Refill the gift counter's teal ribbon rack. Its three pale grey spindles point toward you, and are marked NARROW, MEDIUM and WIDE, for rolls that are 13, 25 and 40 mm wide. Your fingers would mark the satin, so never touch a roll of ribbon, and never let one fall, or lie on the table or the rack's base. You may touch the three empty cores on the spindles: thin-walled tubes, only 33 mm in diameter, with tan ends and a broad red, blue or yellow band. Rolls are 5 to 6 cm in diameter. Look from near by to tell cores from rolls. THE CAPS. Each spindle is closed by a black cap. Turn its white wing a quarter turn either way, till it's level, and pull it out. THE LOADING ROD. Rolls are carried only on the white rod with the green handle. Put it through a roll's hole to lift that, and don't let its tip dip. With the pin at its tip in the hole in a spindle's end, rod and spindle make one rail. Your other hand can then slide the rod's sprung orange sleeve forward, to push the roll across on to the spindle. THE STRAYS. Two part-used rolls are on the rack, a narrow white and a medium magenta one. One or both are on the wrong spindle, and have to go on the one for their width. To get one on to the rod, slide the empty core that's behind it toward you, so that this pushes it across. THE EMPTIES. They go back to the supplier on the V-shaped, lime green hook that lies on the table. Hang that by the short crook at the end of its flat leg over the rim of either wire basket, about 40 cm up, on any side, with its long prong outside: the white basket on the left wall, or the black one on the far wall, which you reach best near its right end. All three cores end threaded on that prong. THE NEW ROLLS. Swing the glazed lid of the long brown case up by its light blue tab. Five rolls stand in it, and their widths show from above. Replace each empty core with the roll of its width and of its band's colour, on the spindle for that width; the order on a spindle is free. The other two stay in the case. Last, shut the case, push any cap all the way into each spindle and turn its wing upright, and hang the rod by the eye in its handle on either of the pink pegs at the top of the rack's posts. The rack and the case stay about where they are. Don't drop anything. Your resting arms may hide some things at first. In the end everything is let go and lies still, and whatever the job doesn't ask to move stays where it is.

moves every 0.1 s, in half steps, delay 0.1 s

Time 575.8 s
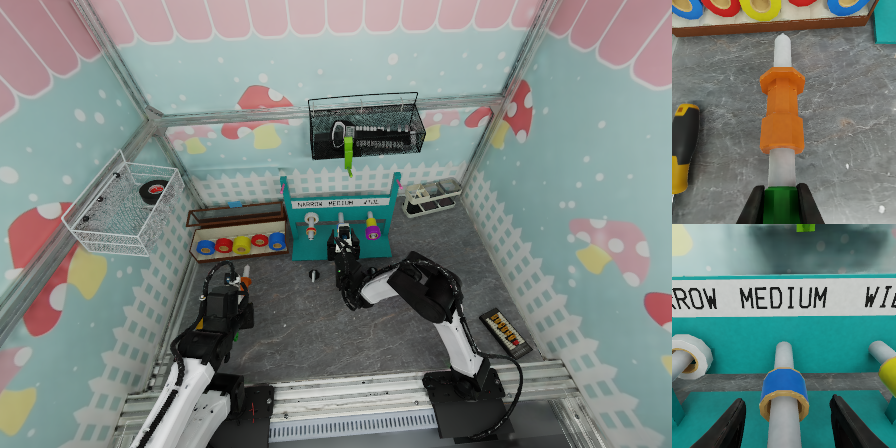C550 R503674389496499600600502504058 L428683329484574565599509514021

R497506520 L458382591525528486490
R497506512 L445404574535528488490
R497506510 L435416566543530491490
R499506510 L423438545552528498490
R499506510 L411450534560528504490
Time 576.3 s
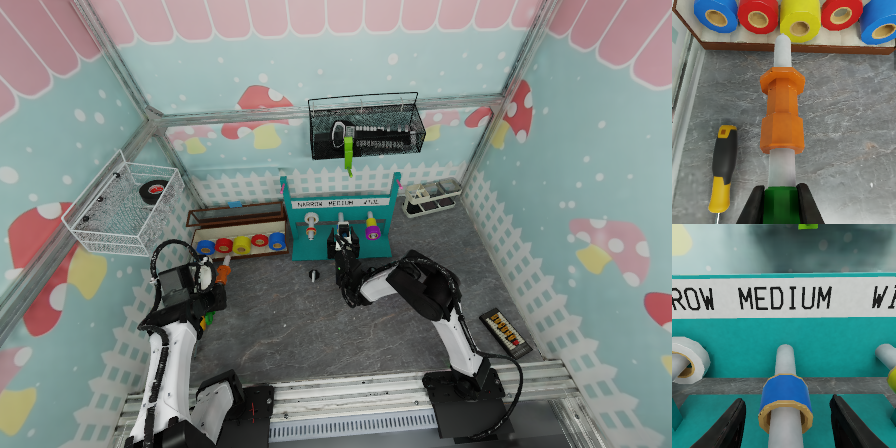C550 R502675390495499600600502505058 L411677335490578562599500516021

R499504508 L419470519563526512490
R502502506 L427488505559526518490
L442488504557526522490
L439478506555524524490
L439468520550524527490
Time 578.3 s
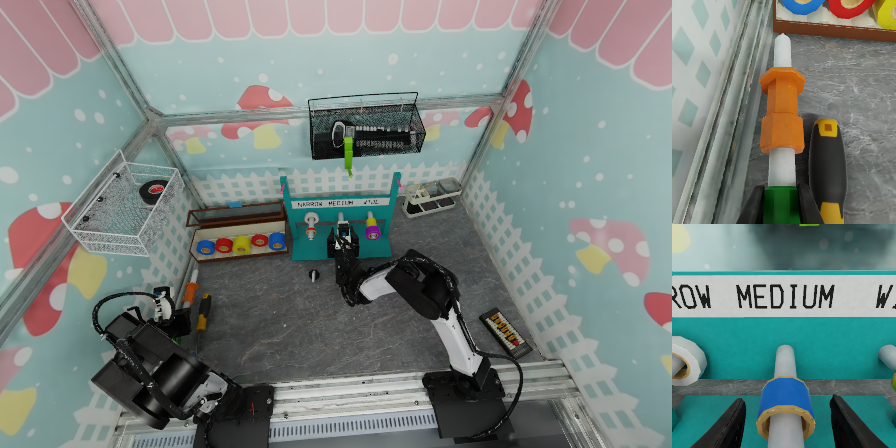C550 R502675392496499600600502504058 L381697330488565575598497517021

L498468526518510505490
L505484514512508501490
L506492506506506498490
L502496502
hold
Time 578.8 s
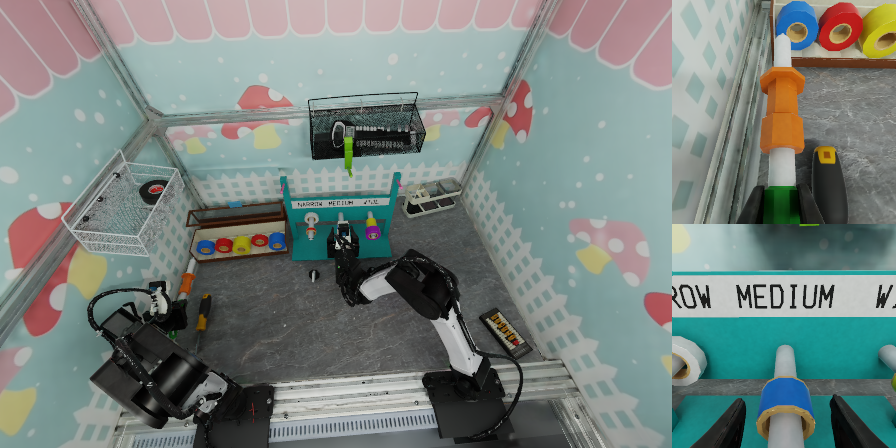C550 R502675392496499600600502504058 L380692334490558581599499513021

hold
hold
hold
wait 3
L502504498
hold
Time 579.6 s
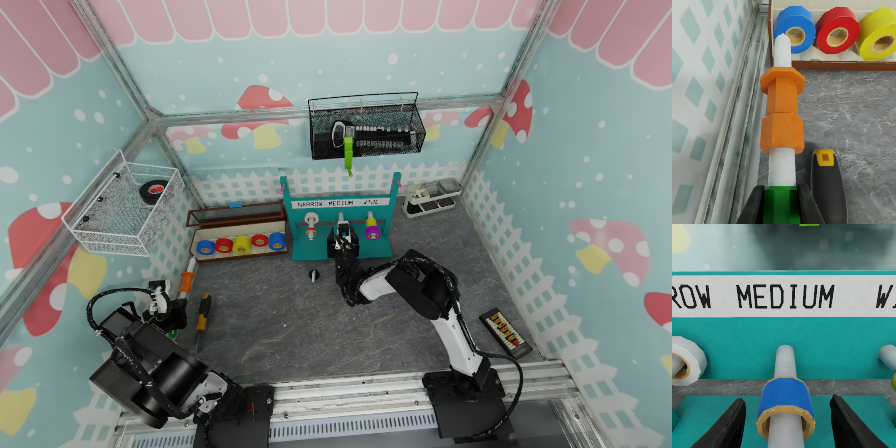C550 R502675392496499600600502504058 L380692334490557581599499512021

hold
hold
R500500500498500500464 L497504508500496502490
R500500500498502500464 L497508518502492502490
R500500500498502500481 L496512526502492502490
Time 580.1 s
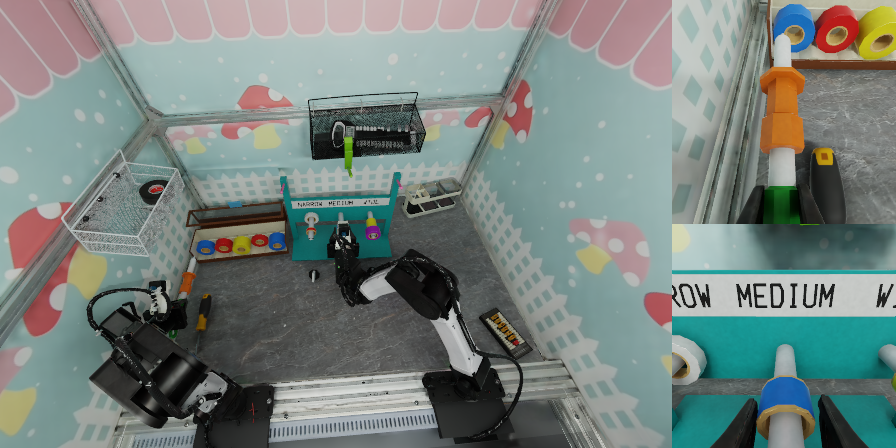C550 R502675392496499600600501504037 L380692334491558581599499512021

R500500500500500500490 L498516526500490502490
R500500498500500500490 L497518522500490500490
R500500498500500500490 L497518518498490500490
R503488480502502502490 L493514514498490500490
R505478460504502504490 L493510512498492502490
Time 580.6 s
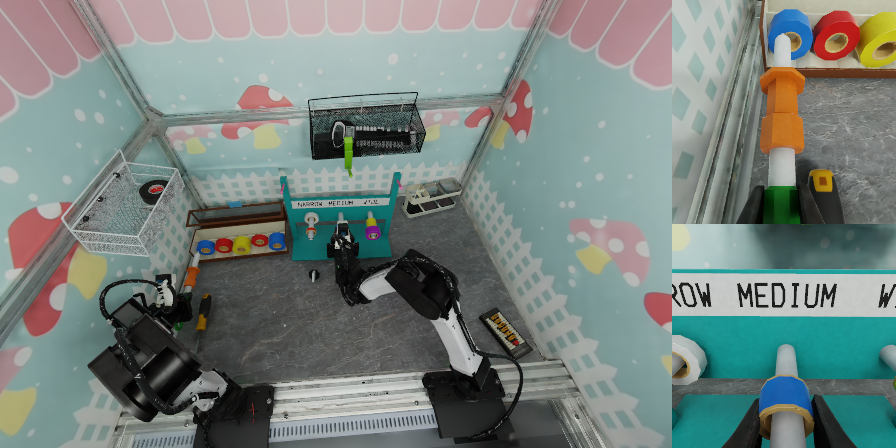C550 R502675392496500600600501504032 L381694340491557582599499512021

R510480443 L491506507500492502490
R509482428 L490502503500492504490
R507486424500502502490 L488500501502492504490
R509490426 L488500499502494504490
R510484437494502498490 L490500499502494504490
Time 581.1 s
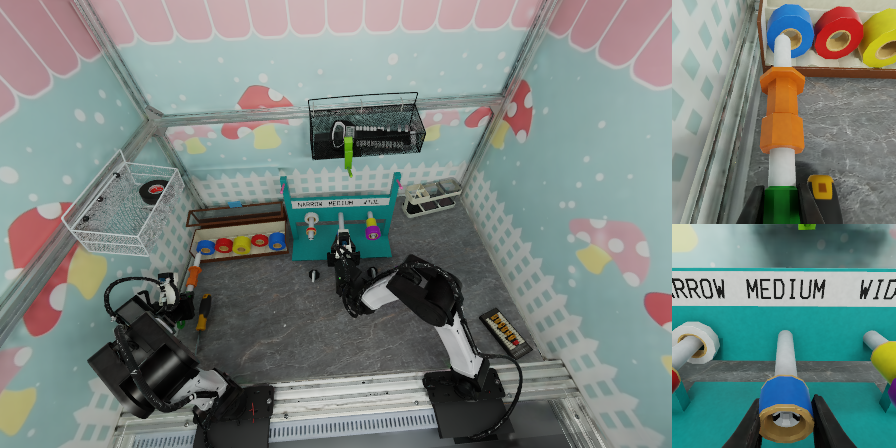C550 R503675384496499600600501504032 L381695341491558581599498513021

R511480449492502495490 L492500499500494504490
R516450467484500493490 L494502498
R523416482482500493490 L496504498
R530390494478500495490 L500504496
R528384502476498494490 L502504496
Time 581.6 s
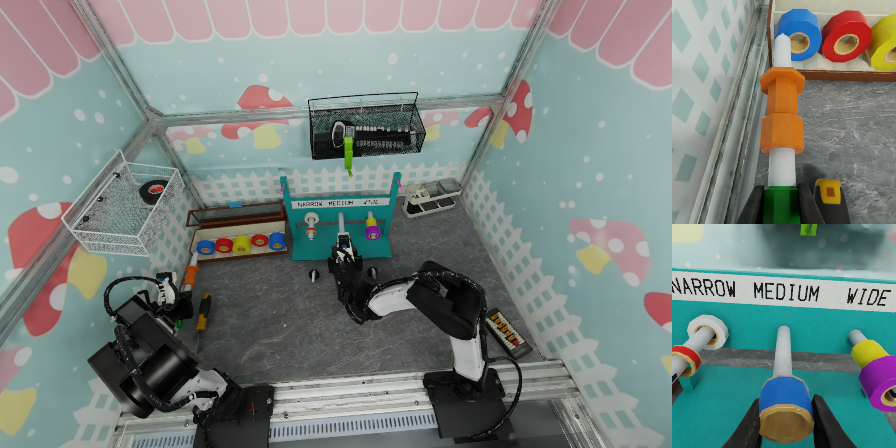C550 R504669375495507600600496505032 L380695341487558581599500515021

R523394514472496492490 L504502498
R527406522469496490490
R528414530465496488490
R528414534463496489490
R526410538464496492490
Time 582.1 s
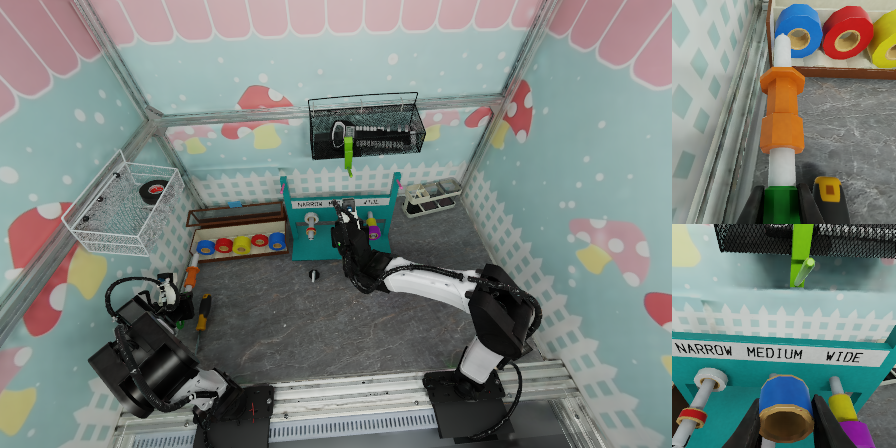C550 R507646380495519598600496506032 L380695341487558580599500516021

R526412538466498494490
R519432539470498496490
R511464541472498494490
R505506540476496492490
R501522542482496493490
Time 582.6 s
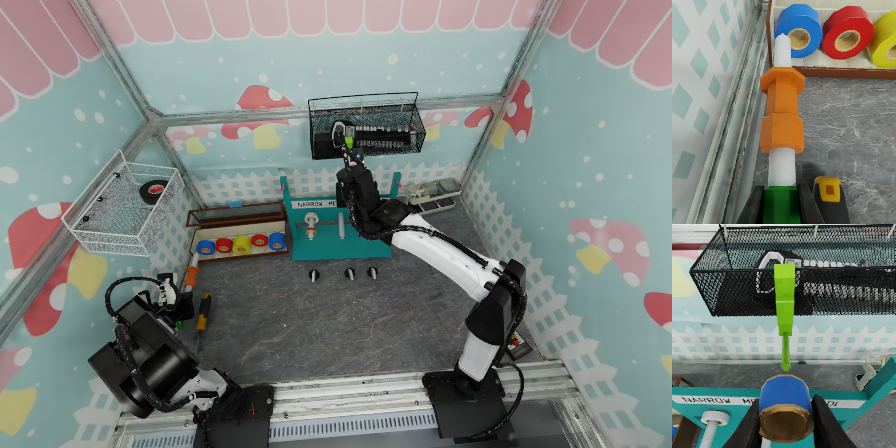C550 R510621391495530595600500506032 L380695341487558580599500516021

R500530536488498495490
R498524534494498498490
R499510520
R499496510
R500486504
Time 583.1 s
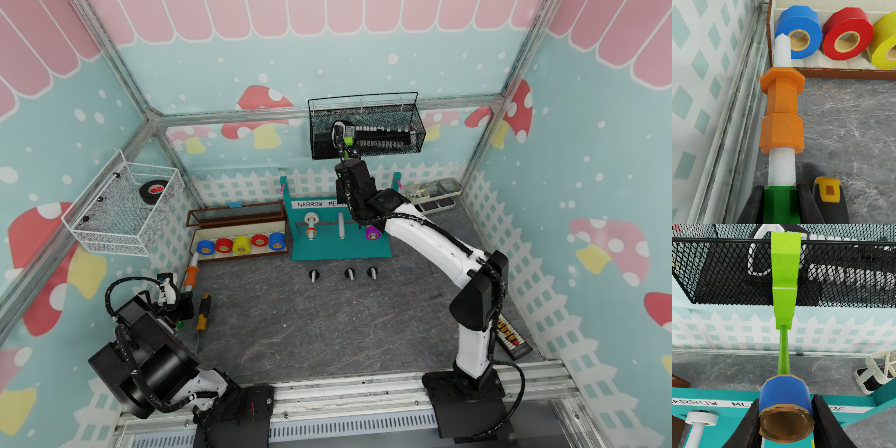C550 R510627398495539592600496507032 L380695341487558581599500516021

R500482502
R500484502
R500486502
R500490502
R502494502
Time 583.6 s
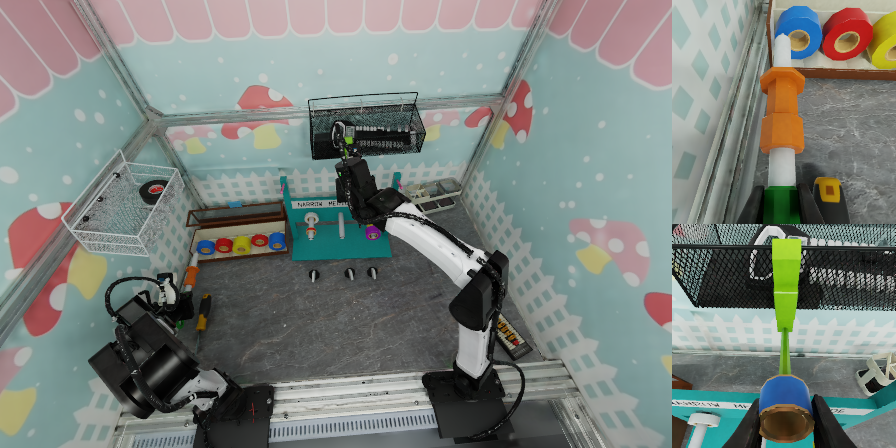C550 R510626399495539592600497507032 L380695341487558581599500516021

R502494502
R500496502
R500496502
R498496500
hold
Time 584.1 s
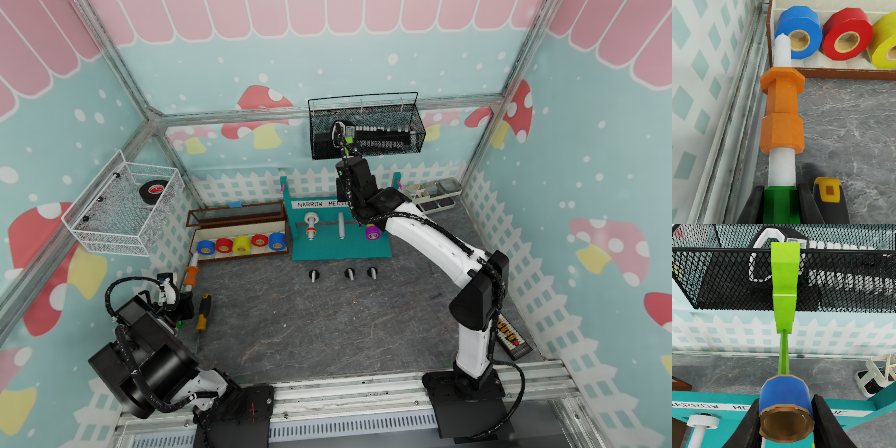C550 R510626399495538592600497507032 L380695341487558581599500516021

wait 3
R500504504 L504506502498502500490
R499508510 L508510505496504500490
R499514518 L511514509496506500490
R498520526 L511518509494506500490
R496528536 L509518509494506500490
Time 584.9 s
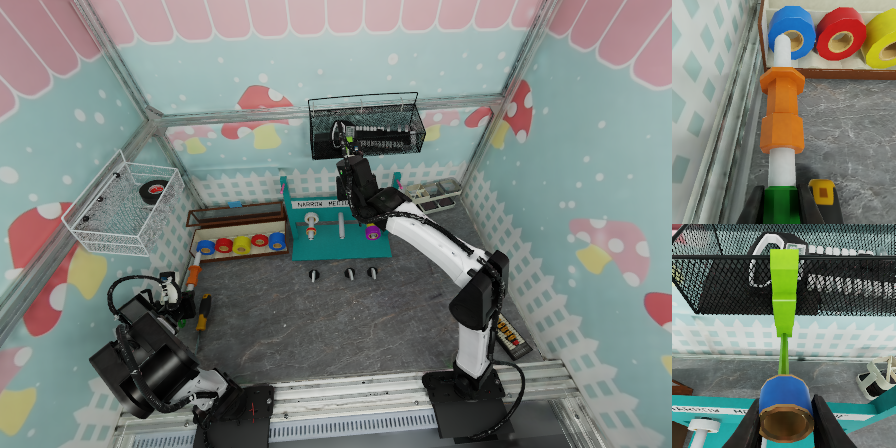C550 R510625400494537593600498507032 L382695342489558581599500513021

R493532542 L506520506492504499490
R493534546 L500520504492502497490
R495532548 L496516502
R495530550 L492512501
R493530550 L490508503
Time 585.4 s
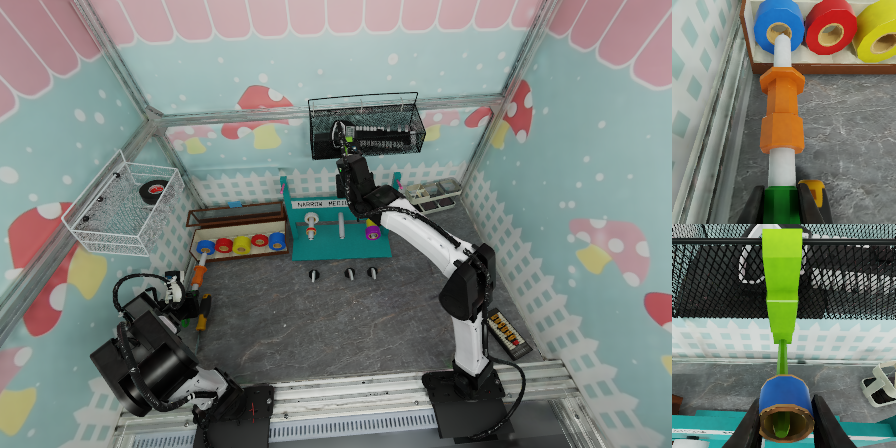C550 R510630408495538593600497506032 L384697343492560580599499511021

R493528542 L490506503
R494528534 L490506503
R495520520 L490504503
R495512512 L492500503
R495506508 L494498502
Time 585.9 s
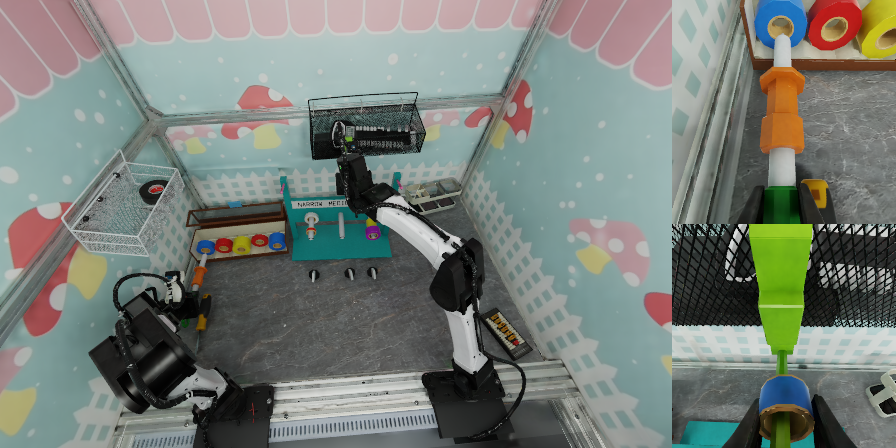C550 R510634415495538592600497507032 L383698343492561579599499511021

R498506506
R498508504
R500510502
R500510502
R500506502
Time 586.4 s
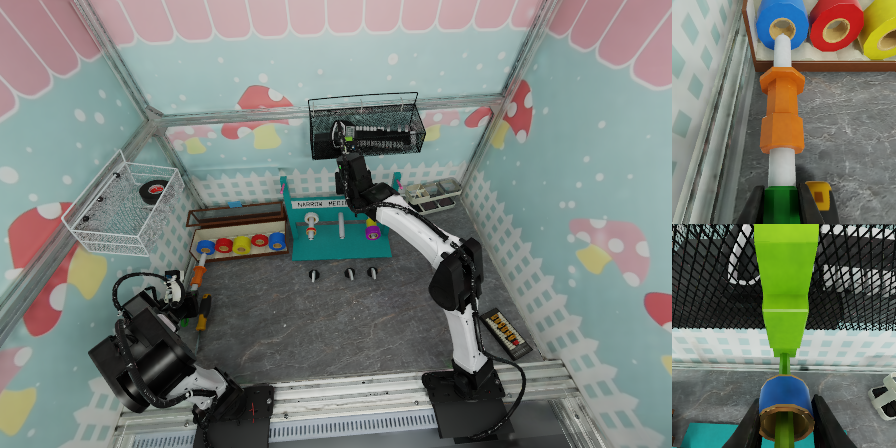C550 R509634415494537593600498507032 L383698343492561579599500511021

R502504500
hold
hold
hold
hold
R500498498500500500526 L500500506
